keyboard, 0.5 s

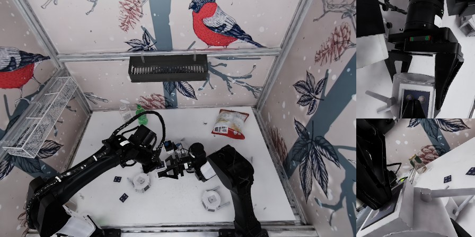R -96 773 353, -97 2 -26, -20 60 78, 78. L -104 716 354, 43 89 15, 37 -2 -93, 5. Camera 895, -2 76 65, 100 3 0

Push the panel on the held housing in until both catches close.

R> f5 s1 i1 j1 x12 L> a9 f16 s7 k3 q1 j3
